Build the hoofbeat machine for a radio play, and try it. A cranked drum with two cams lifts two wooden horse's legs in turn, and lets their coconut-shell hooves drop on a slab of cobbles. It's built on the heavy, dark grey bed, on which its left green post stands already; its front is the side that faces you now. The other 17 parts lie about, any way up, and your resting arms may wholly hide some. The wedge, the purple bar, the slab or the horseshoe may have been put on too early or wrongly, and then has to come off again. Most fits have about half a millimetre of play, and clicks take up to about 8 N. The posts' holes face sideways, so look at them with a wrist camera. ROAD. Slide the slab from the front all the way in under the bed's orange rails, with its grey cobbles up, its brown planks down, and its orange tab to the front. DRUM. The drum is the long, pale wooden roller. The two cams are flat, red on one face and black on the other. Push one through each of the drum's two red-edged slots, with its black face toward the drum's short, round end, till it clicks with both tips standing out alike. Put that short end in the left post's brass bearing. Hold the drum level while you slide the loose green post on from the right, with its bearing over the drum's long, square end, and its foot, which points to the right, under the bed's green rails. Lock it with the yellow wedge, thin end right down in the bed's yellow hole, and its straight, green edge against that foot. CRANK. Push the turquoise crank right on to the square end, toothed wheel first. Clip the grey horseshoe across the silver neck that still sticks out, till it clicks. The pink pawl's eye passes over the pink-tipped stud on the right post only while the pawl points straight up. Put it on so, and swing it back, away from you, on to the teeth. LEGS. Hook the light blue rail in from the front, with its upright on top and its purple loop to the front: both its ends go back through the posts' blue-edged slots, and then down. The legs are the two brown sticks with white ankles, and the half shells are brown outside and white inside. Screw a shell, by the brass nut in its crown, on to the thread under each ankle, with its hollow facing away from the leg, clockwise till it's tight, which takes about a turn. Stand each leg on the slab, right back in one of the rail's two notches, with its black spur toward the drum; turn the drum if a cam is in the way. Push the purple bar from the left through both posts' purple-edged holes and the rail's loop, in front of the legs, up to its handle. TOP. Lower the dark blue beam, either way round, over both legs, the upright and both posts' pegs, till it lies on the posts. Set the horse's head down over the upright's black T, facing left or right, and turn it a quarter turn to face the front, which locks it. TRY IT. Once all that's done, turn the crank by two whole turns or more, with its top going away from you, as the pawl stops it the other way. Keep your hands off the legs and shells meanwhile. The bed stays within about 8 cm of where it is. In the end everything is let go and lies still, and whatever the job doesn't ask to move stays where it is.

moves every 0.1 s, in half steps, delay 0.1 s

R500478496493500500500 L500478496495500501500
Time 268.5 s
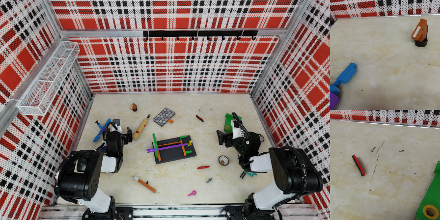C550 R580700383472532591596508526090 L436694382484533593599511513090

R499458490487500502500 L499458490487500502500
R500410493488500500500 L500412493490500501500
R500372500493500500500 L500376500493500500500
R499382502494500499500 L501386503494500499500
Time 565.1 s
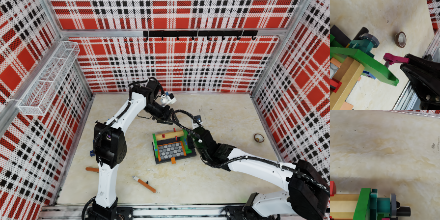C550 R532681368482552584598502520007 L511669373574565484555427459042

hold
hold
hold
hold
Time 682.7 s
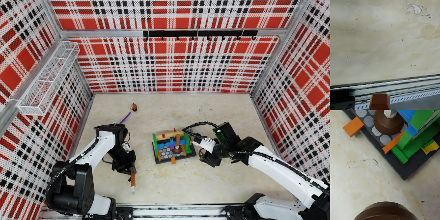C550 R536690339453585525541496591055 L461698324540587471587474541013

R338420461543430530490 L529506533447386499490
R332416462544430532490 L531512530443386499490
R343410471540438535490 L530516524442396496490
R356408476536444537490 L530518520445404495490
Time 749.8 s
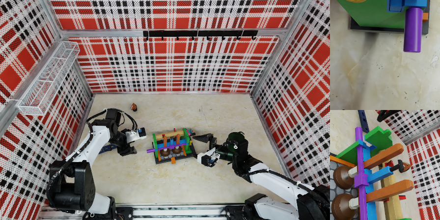C550 R526677348411527536502423564078 L455692353541590515529503404057

L359526515496502514500
L361526516495502513500
L368524516494502510500
L376524513493502508500
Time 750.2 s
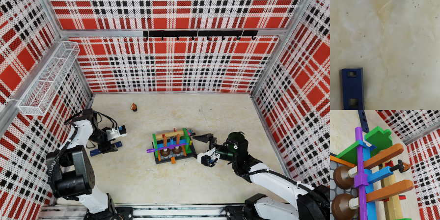C550 R526677348411527536502423564078 L433696358534593516534504406057

L401520507493502505500
L423518501492502502500
L455518497491502499500
L473520498494502499500
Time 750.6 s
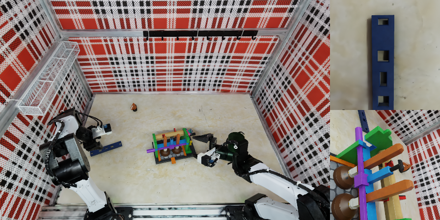C550 R526677348411527536502423564078 L414699363530594516537505407057

L499530495492502498500
L513536494493502496500
L515530495
L514524492
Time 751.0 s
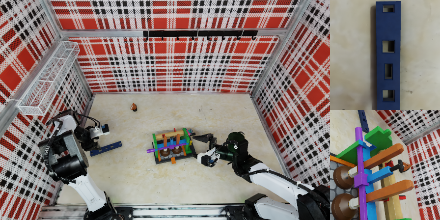C550 R526677348411527536502423564078 L412702363530594515537503407057

L515520486493500496500
L516518484493500496500
L517518482491500495500
L518518481491500495500
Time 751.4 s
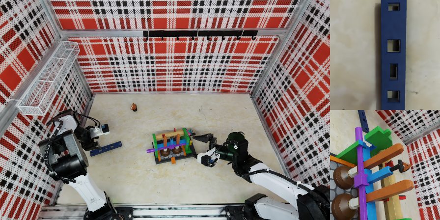C550 R526677348411527536502423564078 L412703364529594516537504407057

L515512486493500496500
L510508492
L505502496
L504502498
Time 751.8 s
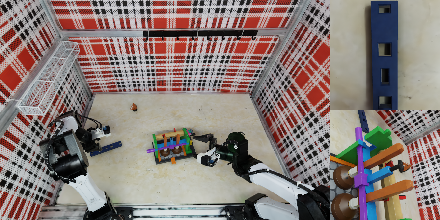C550 R526677348411527536502423564078 L413704362531594514536502407057

L502502497
hold
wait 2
L505518503501500498500
L508536510503498499500
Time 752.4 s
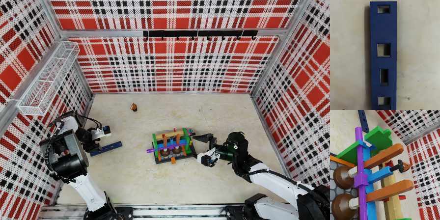C550 R526677348411527536502423564078 L414705362531594513537501407057

L515550514
L514552520506498501500
L509542524509500501500
L506534525511500502500
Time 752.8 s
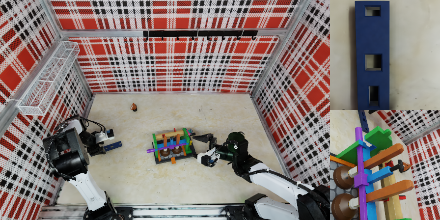C550 R526677348411527536502423564078 L417713361532594511537498407057

L507528520508500502500
L511526513504500500500
L506514513504500500492
L500506512504500500492
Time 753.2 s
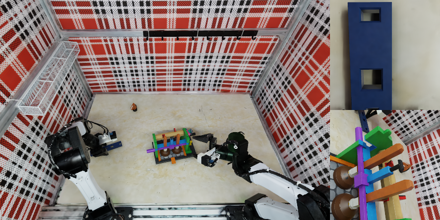C550 R526677348411527536502423564078 L419718362532594511536499407055

L497500512504500500495
L498498508
L498498508
L498498508
L498498508
L498498508
L499498506
L499498506
L499498506
L500498504
L500498504
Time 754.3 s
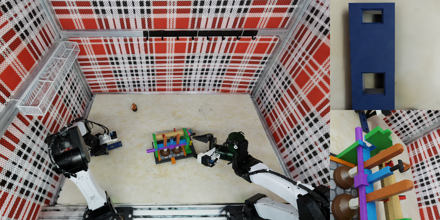C550 R526677348411527536502423564078 L419719363532594512536499407049

hold
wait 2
L499498502502500501460
L499498502502500501460
L500498500502500501470
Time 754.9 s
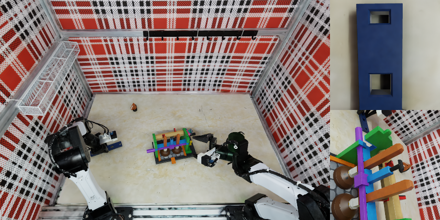C550 R526677348411527536502423564078 L418719364532594513536501407030

L501498498500500500471
L501498498500500500471
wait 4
R521494487488498509500 L503476495498498499490
R541488473474498517500 L503452490497498498490
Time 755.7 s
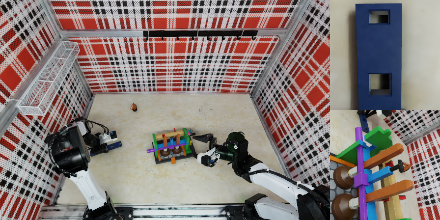C550 R526677348411527536502423564078 L418719364532594513536500407030

R552484470473498519500 L514436496
R549488471474498517500 L521422508497498501490
R527502474478496510500 L549416527496500502490
R510514478480494507500 L575416534494500503490
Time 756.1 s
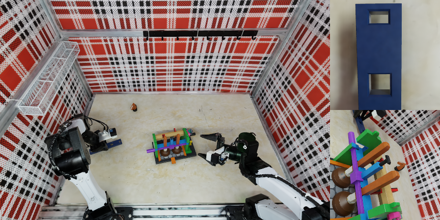C550 R534672346410522537511428568078 L420712365532594512537499407030

R501518482485494503500 L601414538493500505490
R501516487487496502500 L612410535493498505490
R502514489490498501500 L619408526493498508490
R502514489490498501500 L621408520493496508490
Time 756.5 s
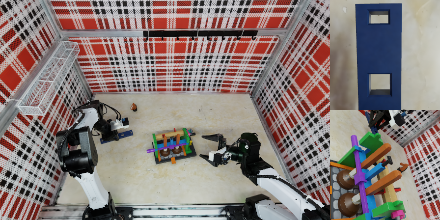C550 R535673345409521535511431571078 L441698374532594509530499405030

R501512491493498500500 L621414506495496509490
R500506496 L622416497496496507490
L620424485496494507490
L621424480496494507490
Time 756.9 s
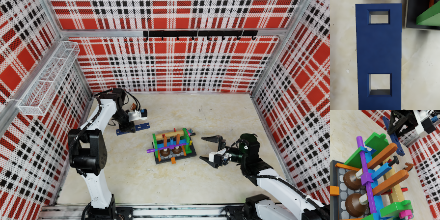C550 R535674344408522533510433574078 L465685375532595507526498403030

L620428468499494506490
L620432461499494506490
L615442449497494505490
L613442446500494504490
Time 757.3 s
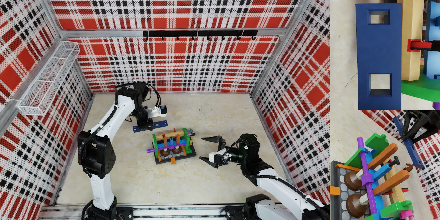C550 R534674344408522533510433574078 L485675370532595506522499403030

L597454445501494503490
L583464449501494503490
L559480463502494501490
L545484478506494501490
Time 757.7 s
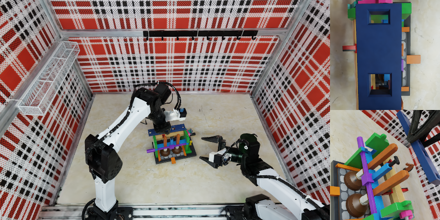C550 R535674344408522533510433574078 L504668359533594504519498402030

L525502496507496500490
L517514507510496499490
L507526511509496501490
L501530510509498501490
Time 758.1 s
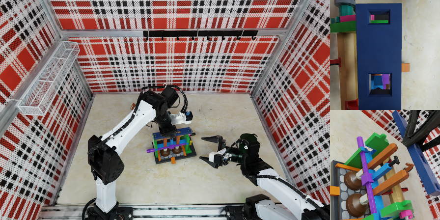C550 R535674344408522533510433574078 L508670355533594502519496402030

L501510510512498500490
L501494514515498497490
L501484514515498497490
L500484512513498498490
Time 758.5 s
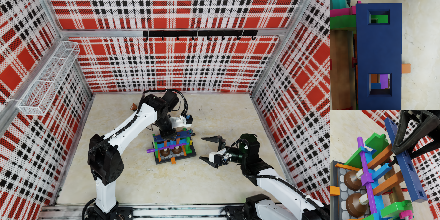C550 R535674344408522533510433574078 L508674355532595502519495402030

L500484512513498498490
L498484511512498500490
L499486509510500499490
L499492506507500500490
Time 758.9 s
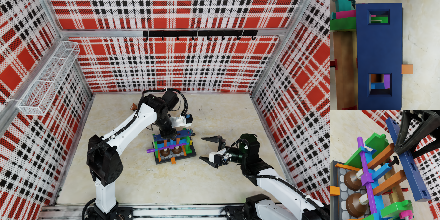C550 R535674344408522533510433574078 L508672356532595505520499402030

L500498504
hold
hold
hold
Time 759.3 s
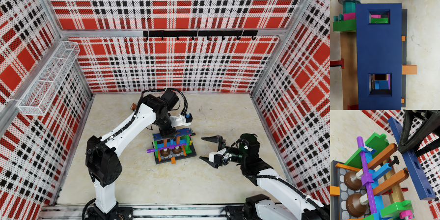C550 R535674344408522533510433574078 L508672357532594507520501402030

hold
L500506500
L497510501499500497490
L497512501
L499510502
hold
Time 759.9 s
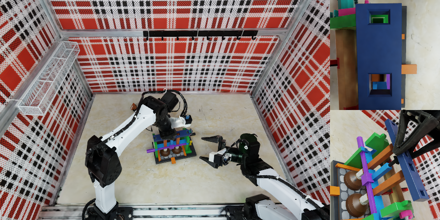C550 R535674344408522533510433574078 L508674356532595507520500402030

L502496504
L502494501
L500494500
L500494500
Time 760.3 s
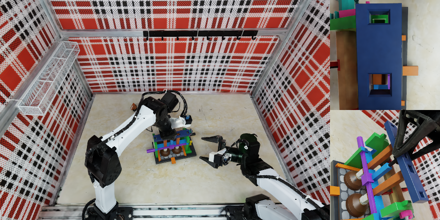C550 R535674344408522533510433574078 L508675357532594507520501402030

L500496500
L501496498
hold
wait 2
L500502500
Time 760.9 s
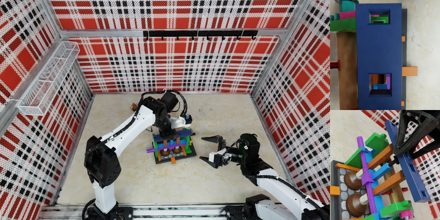C550 R535674344408522533510433574078 L508674356533594507520501402030

L500506500
L499508502
L499508502
L499508502
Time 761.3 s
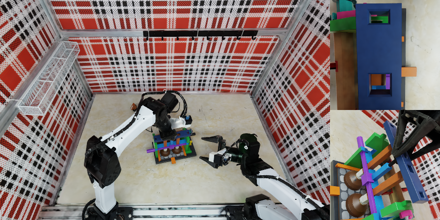C550 R535674344408522533510433574078 L508675356533594507520500402030

L499510502
L499510502
L497510501
L497508501
